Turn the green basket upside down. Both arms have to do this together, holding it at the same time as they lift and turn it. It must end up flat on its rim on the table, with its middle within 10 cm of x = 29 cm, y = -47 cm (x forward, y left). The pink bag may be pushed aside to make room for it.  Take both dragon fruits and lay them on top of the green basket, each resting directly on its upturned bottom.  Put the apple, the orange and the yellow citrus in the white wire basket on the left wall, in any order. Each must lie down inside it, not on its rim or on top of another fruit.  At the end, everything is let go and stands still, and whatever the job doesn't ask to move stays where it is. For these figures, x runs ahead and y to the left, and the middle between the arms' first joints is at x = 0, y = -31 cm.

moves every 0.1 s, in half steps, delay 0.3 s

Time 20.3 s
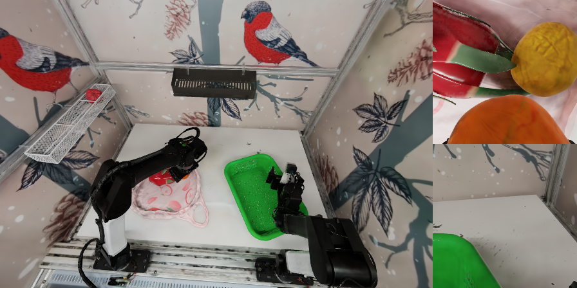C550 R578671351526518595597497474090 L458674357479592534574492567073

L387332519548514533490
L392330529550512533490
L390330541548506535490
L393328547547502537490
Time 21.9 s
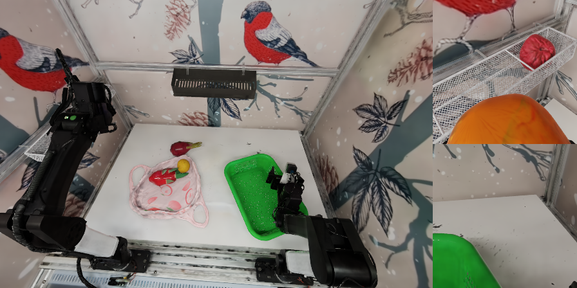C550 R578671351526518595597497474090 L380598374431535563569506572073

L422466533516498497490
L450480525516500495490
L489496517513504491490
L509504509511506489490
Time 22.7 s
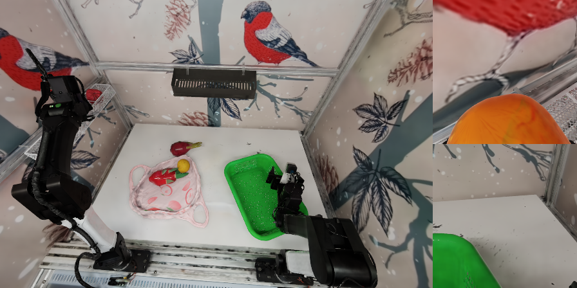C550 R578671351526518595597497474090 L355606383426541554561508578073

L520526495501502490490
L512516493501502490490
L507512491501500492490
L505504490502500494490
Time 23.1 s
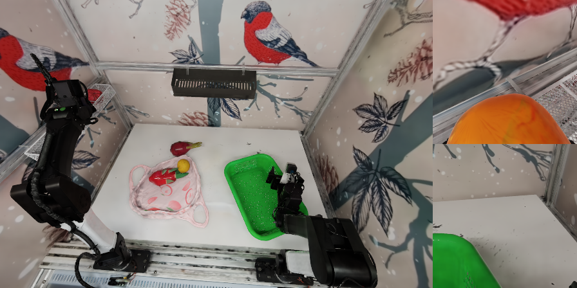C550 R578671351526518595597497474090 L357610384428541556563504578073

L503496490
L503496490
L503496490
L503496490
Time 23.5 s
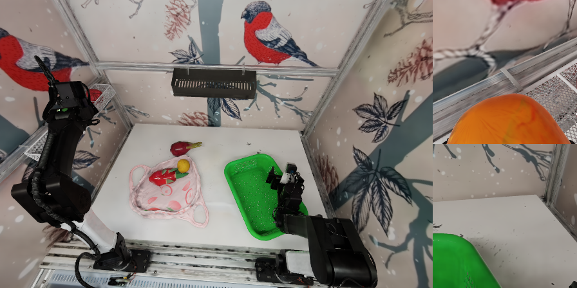C550 R578671351526518595597497474090 L358612384429543556563503577073

L501496492
L501496492
L502494494
L502496494
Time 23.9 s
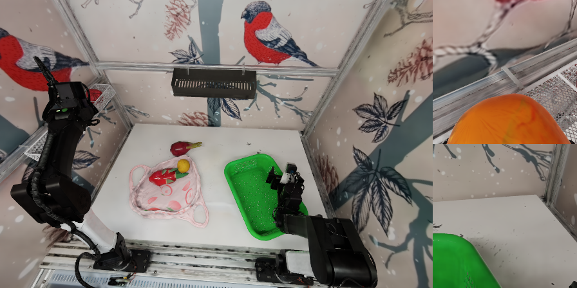C550 R578671351526518595597497474090 L358612384430544556563501578073

L502494498
L500496500
L500496500
L500494500
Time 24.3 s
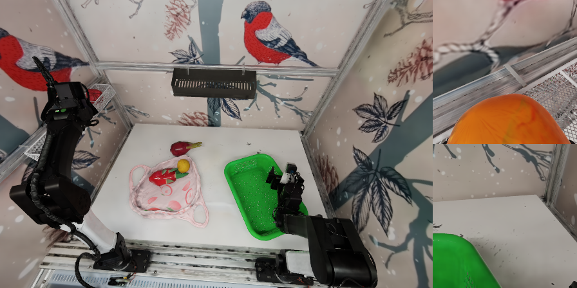C550 R578671351526518595597497474090 L358612383430544556563501578073

L500496500
L500496500
L500496500
L500496500
L500496500
L500496502
L500496502502498500519
L500496502502498500519
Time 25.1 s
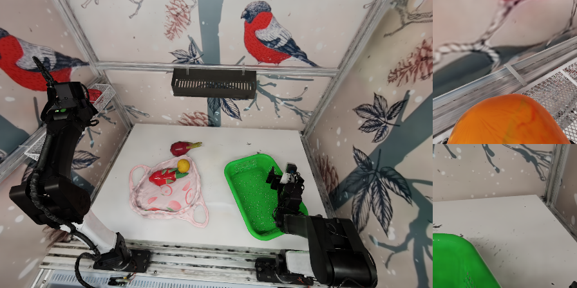C550 R578671351526518595597497474090 L358612383430544556563502578073

L500496502502500500517
L502498506
L502498506
L502498506
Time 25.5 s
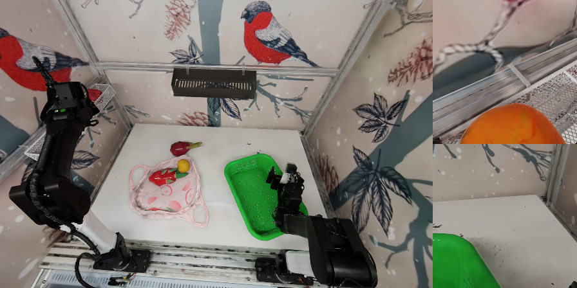C550 R578671351526518595597496474090 L358612382429544555562502578090

L518480495
L533462484504502502500
L562442466506506504500
L585424450508510505500
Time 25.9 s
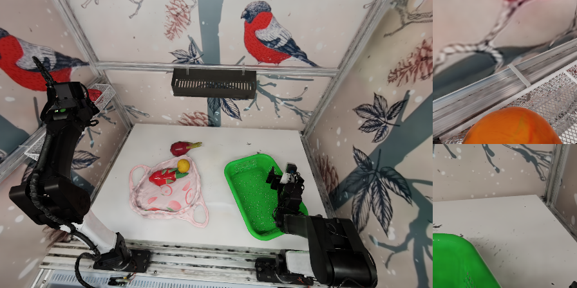C550 R578671351526518595597496474090 L358612382429544555562502578090

L616424438510518505500
L632440429508522503500
L641490449496530500500
L643528475486534497500
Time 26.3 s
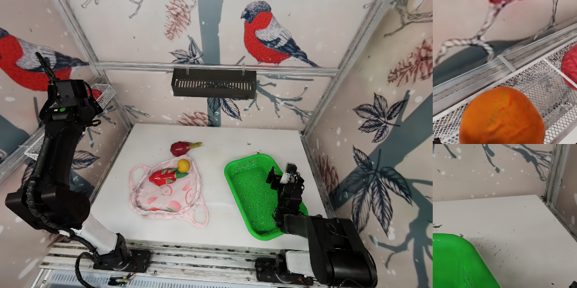C550 R578671351526518595597496474090 L370603377433543561568502573090

L629574512472536494500
L619606538461536492500
L612626551455538491500
L614638555453540489500
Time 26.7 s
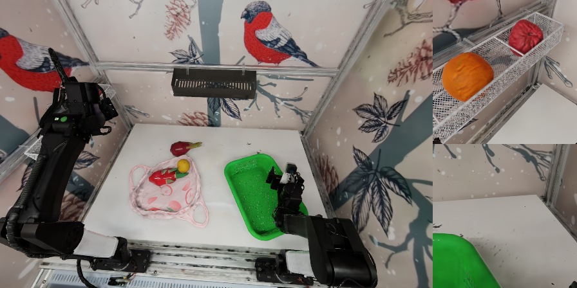C550 R578671351526518595597496474090 L395602371447546572582506557090

L617636544453540489500
L624628534455542487500
L626624520453542487500
L625622512453542487500
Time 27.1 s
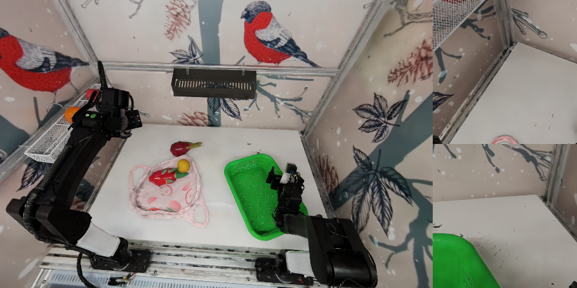C550 R578671351526518595597496474090 L411623378463565566592514537090

L624620498453542487500
L625620488451540487500
L625620474449540487500
L624620464449538487500
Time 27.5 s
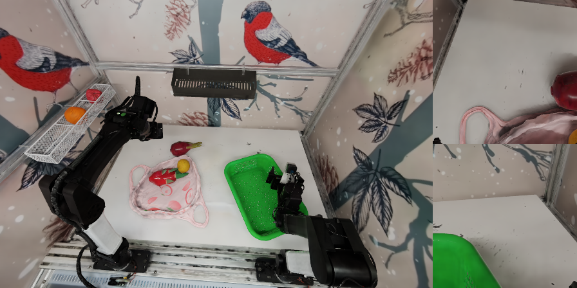C550 R578671351526518595597496474090 L430643380480583552598516513090

L609610455451534489500
L597598452455530489500
L574570461465522490500
L556550470473516492500
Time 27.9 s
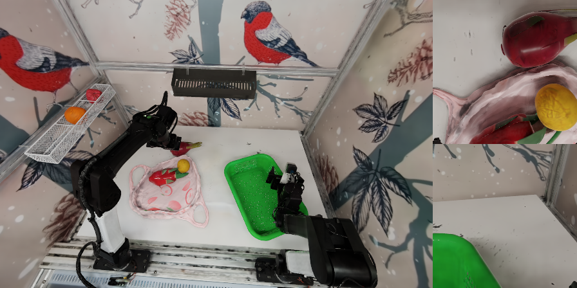C550 R578671351526518595597496474090 L448663375492595530599512489090

L539530481484510493500
L527520488490506497500
L520514495494504498500
L516512497
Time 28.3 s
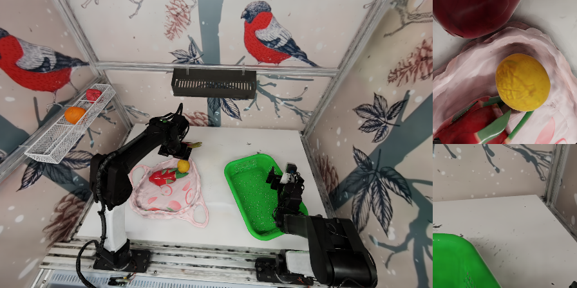C550 R578671351526518595597496474090 L456672371498599516597505478090

L512512501
L512510501
L512510501
L510510501
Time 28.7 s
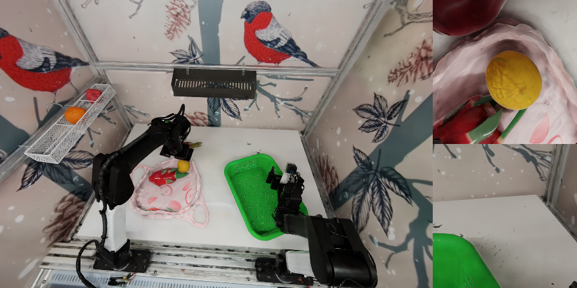C550 R578671351526518595597496474090 L457672370499599515597505477090

L508510499
L506506500
hold
hold
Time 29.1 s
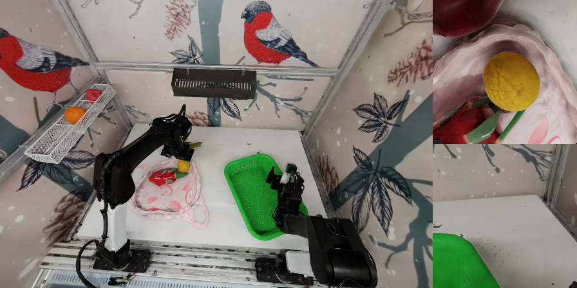C550 R578671351526518595597496474090 L458673370498599514597505477090

hold
hold
hold
L505516516506500496500
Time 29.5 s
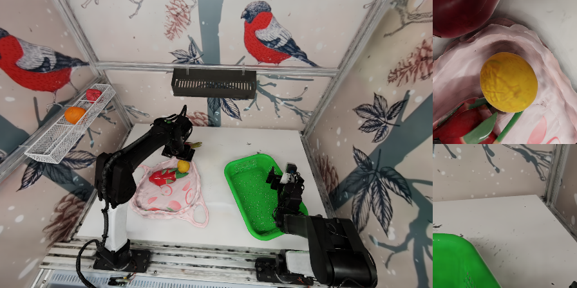C550 R578671351526518595597496474090 L459674370499599514597505476090

L512534529512500493500
L508570530508500495500
L504600524
L499606520500500500500
L499600518
L497580518502500500500
L493570514502500500500
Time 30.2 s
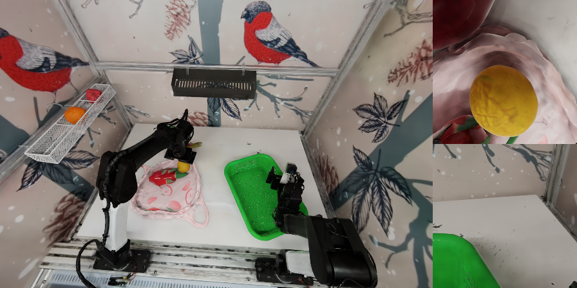C550 R578671351526518595597496474090 L460683372500599515597504476090

L491552511
L490548505498500500500
L486546499
L484544495494500504500
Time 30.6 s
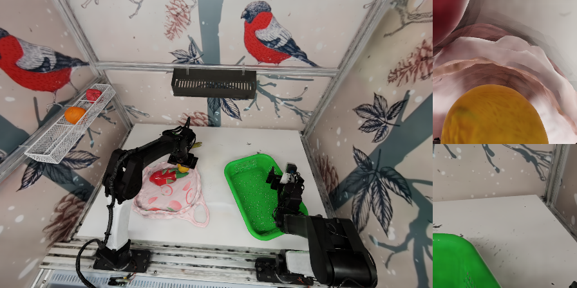C550 R578671351526518595597496474090 L461694374501599515597503476090

L482544495494500506500
L484544495494500506500
L482544493494498506460
L482544493494498506460
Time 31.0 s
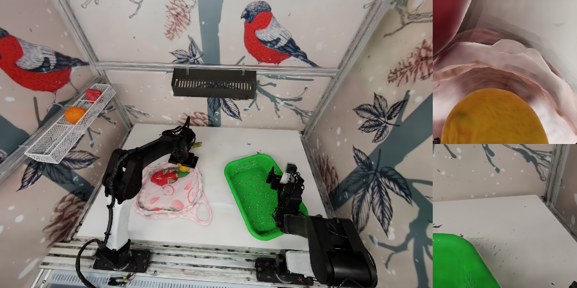C550 R578671351526518595597496474090 L462694374502599515597502475090

L479538491495498508460
L481528491494498506460
L481528491494498506460
L481528491494498506460
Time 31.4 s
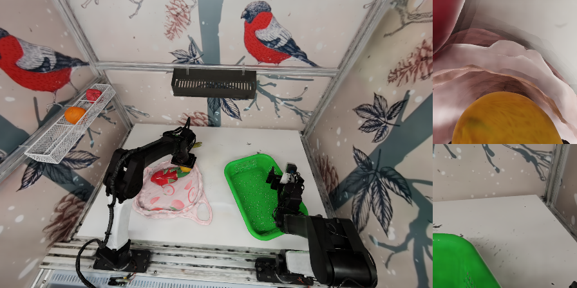C550 R578671351526518595597496474090 L462696375502599515597501475065

L481528491494498506490
L481528491494498506490
L481528491494498506490
L481528491494498506490
L481528491494498506490
L481528491494498506490
L481528491494498506490
L481528491494498506490
L481528491494498506490
L481528491494498506490
L481528491494498506490
L481528491494498506490
L481528491494498506490
L481504489494498506490
L481478489494498506490
L477434489499496508490
L474390494501494508490
L462346502511488509490
L451312511523482509490
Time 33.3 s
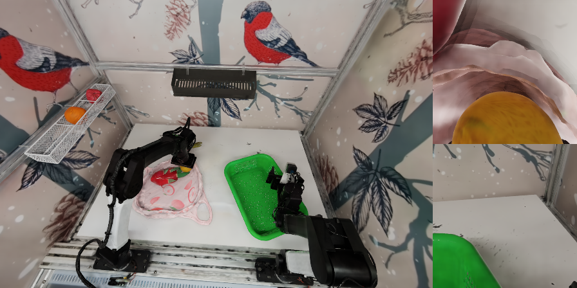C550 R578671351526518595597496474090 L461695374501599514597502475065

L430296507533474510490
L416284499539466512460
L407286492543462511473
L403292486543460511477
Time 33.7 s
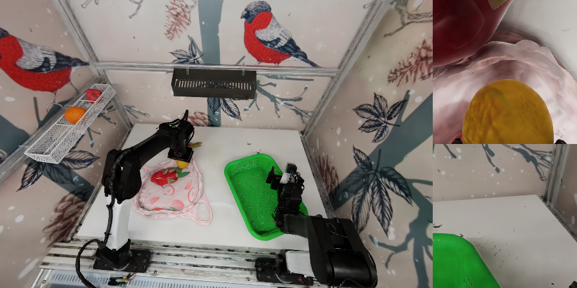C550 R578671351526518595597496474090 L457678376496598519598508480027

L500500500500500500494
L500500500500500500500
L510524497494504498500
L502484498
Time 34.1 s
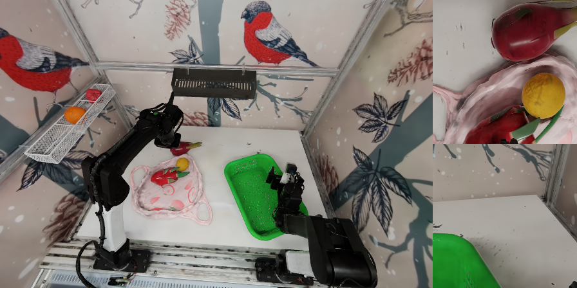C550 R578671351526518595597496474090 L446654377487593533599515496000

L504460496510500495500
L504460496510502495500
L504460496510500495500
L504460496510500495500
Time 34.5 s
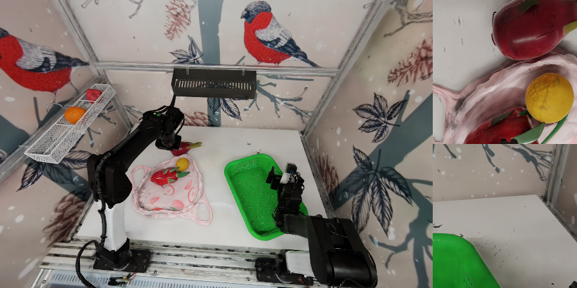C550 R578671351526518595597496474090 L447663378486595527599516494000

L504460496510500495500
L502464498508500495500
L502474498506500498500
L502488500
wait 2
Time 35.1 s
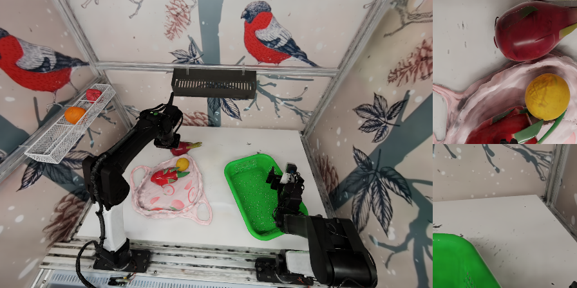C550 R578671351526518595597496474090 L447658377488594530599515494000

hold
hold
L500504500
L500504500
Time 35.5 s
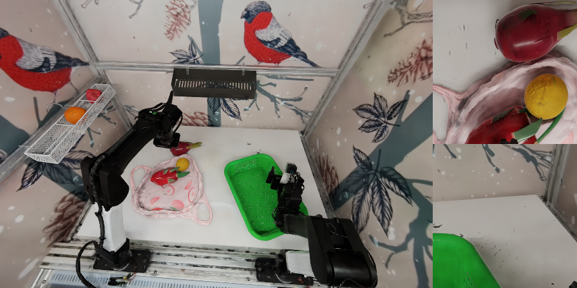C550 R578671351526518595597496474090 L447657377488594531599514494000

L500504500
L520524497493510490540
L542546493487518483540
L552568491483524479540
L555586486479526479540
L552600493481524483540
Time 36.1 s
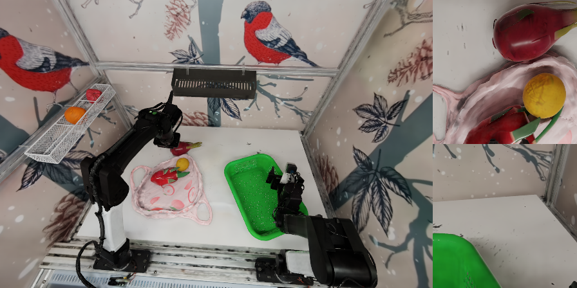C550 R578671351526518595597496474090 L449658377492595530599511492039

L548608501485522485524
L537622508487518489508
L527628510488514493500
L517620513492508495500
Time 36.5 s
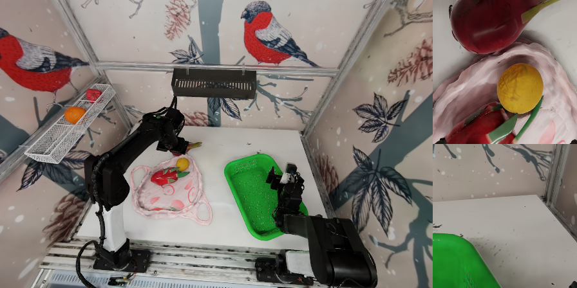C550 R578671351526518595597496474090 L455668375502597522598502482088

L511612515496506496500
L507602512496504498500
L505596510
L502582504494504500500
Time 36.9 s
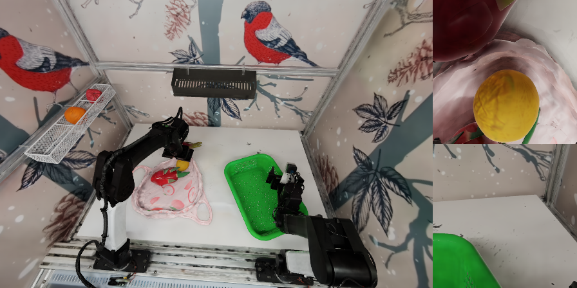C550 R578671351526518595597496474090 L458684375505598517597499478090

L498572498492502501500
L500552498494502500500
L498542496
L497536492494502500500
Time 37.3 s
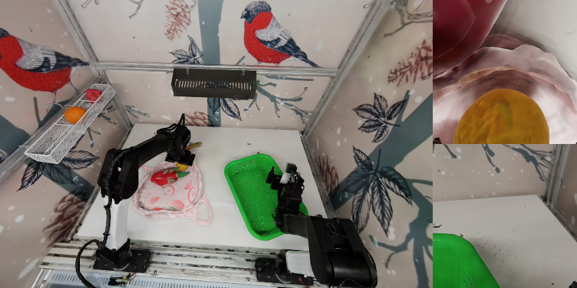C550 R578671351526518595597496474090 L458693376505599516597498477090

L495536490492502501500
L495536488492502501460
L495536488492502503460
L495532488492502503460
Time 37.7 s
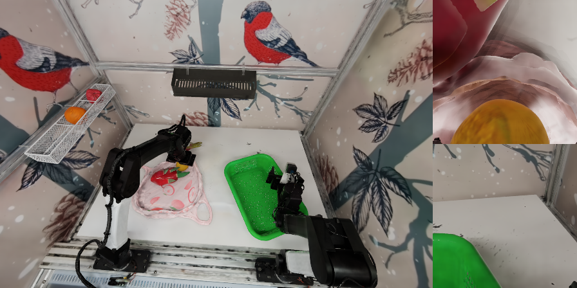C550 R578671351526518595597496474090 L459694377506598517597498477090

L495524490494502502460
L495524490494502502460
L495524490494500502460
L495522490494500502490
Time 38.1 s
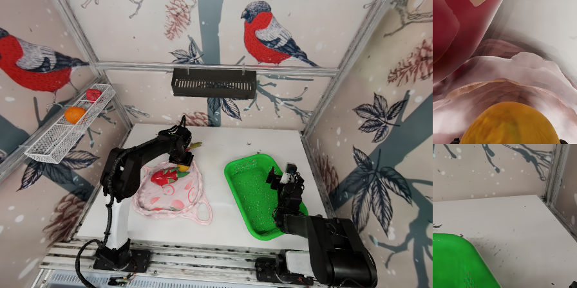C550 R578671351526518595597496474090 L459695377506598516597498476063

L495522490494500500490
L495522490494500500490
L495522490494500502490
L495522490494500500490
L495522490494500500490
L495522490494500500490
L495522490494500500490
L495522490494498500490
L495522490494498500490
L495522490494498500490
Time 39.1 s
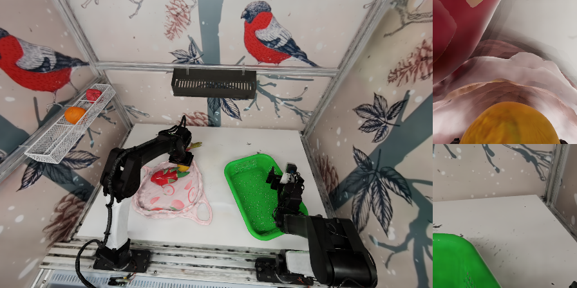C550 R578671351526518595597496474090 L459695377506598516597498475063

L495522490494498500490
L495522490494498500490
L497514490494498500514
L501504490494498502511
L499510488494498500509
L499504490
L500494496
L502490500
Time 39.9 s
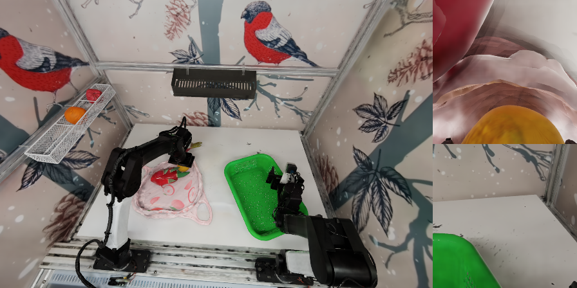C550 R578671351526518595597496474090 L459699376505599513597498475074

L505484508506498498500
L505480510506498498500
L505478510506498498500
L505478510506498498500
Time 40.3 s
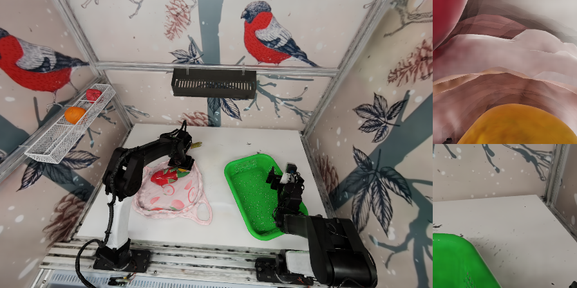C550 R578671351526518595597496474090 L458701374505599511597498475073

L505478510506498498500
L505478510506498498500
L505478510506498498500
L505478510506498498500
L505480510506498500500
L503480510506498500500
L503480510506498498500
L501482510
L502484506
L502488506
L502492502
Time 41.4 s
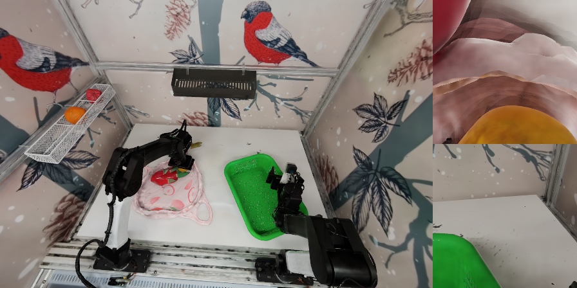C550 R578671351526518595597496474090 L458700374505599512597498475073

L500498502
hold
hold
L500504500
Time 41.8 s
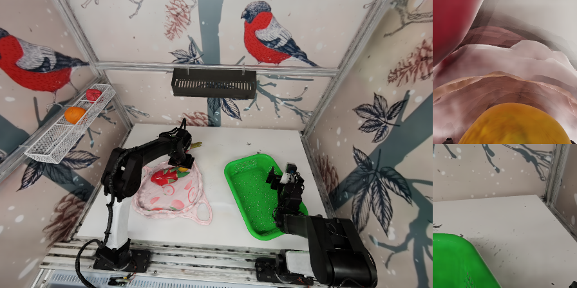C550 R578671351526518595597496474090 L459699375506599513597497476073

L500508498
L500508498
L500508498
L498508496498500502460
L498508496498500502460
L498508496498500502460
L498508494498500502460
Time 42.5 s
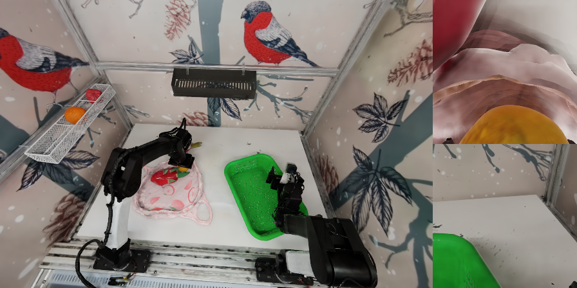C550 R578671351526518595597496474090 L459699376506599514597497476065

L498508496498500502460
L498508496498500502460
L496508496
L496508496
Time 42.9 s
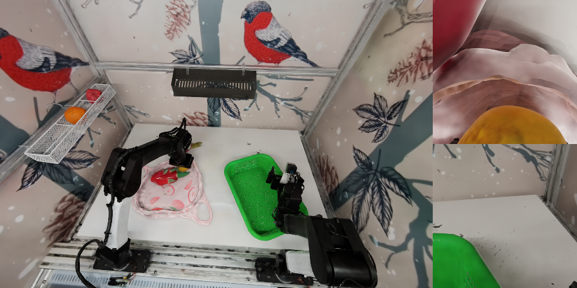C550 R578671351526518595597496474090 L459699376506599514597497476063

L496508496
L498508496
L498508496
L496508496
L498506496
L498506496
L498506496
L498506496
L500504498
L500504496
L500504498
L500504498
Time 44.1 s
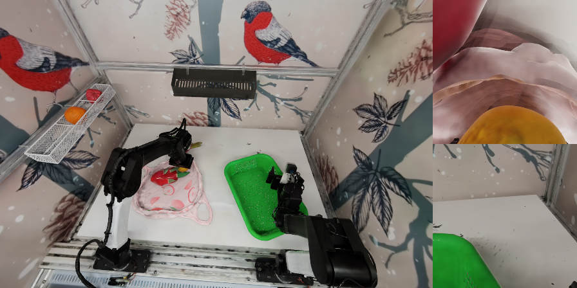C550 R578671351526518595597496474090 L459699376506599514597498476063

L500502498
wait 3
L500478500
L500456502
L500422504
L501394510
L489364511510494499490
L476344506514490503490
L450324497525480508490
L430308499535472512490
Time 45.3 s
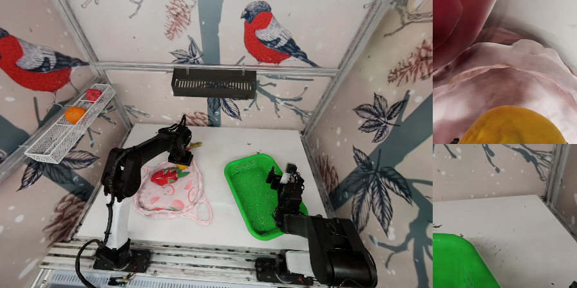C550 R578671351526518595597496474090 L459690377505599513597498476063

L409304492541464515490
L395308491547458517490
L387318483549454517490
L384322475549452517490
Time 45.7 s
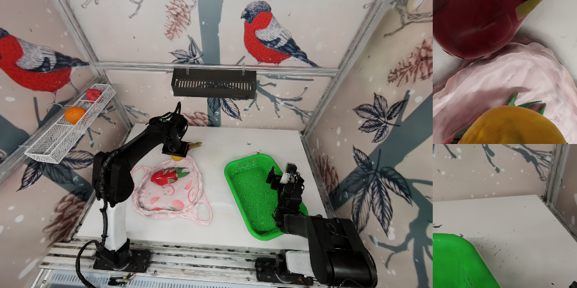C550 R578671351526518595597496474090 L452667375498597524599506486063

L381328464551452517490
L381330456551450515490
L382332444553450515490
L381336432553450513490
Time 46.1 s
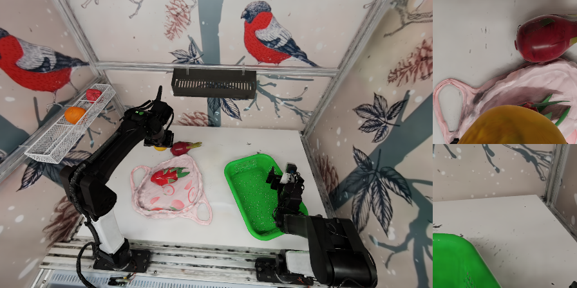C550 R578671351526518595597496474090 L437643372483589542598515509063

L383342421555450512490
L382344411555450512490
L381352401555448512490
L383362395555448510490
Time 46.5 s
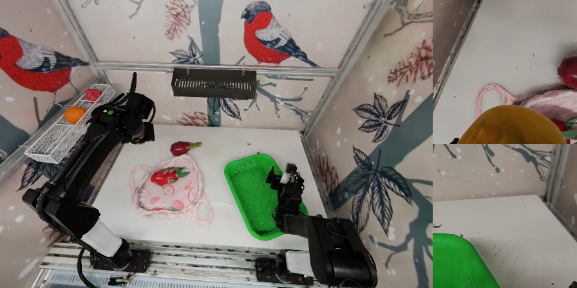C550 R578671351526518595597496474090 L421622363466576555593517534063

L373374400551448511490
L364384407549448509490
L352414441537454508490
L350438480528464506490
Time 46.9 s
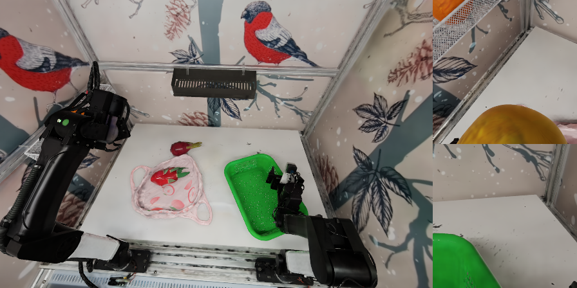C550 R578671351526518595597496474090 L405603348449560562581510557063

L357460519518474505490
L369474547512488503490
L380480564508496501490
L384478568510498501490
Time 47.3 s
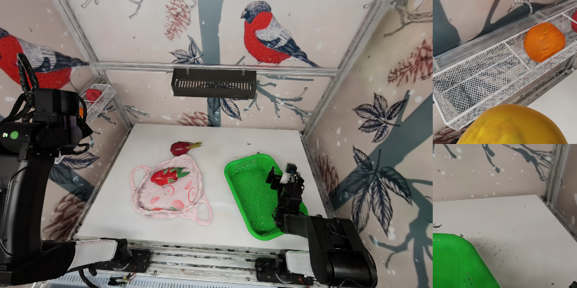C550 R578671351526518595597496474090 L379594339431551551561503579063

L415482556512502501490
L442494540512504499490
L478508526512506495490
L493520516510506493490
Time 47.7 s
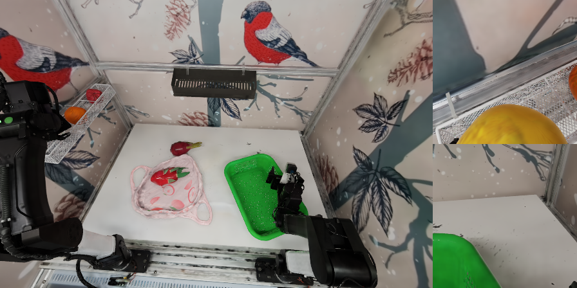C550 R578671351526518595597496474090 L358599347428556541553505585063

L505534514506506494490
L509534507508504493490
L508512503514502497490
L510492501518502499490
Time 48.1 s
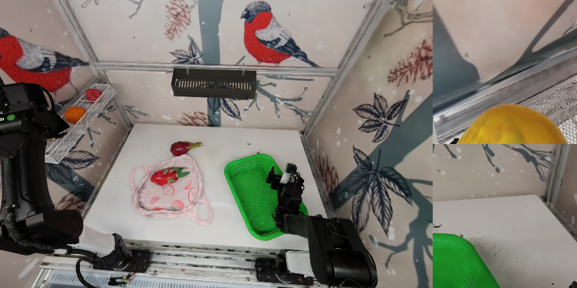C550 R578671351526518595597496474090 L355608349432561540554506584063

L508484501516502501490
L508482501512502501490
L506482502510504501490
L506482502510504501490
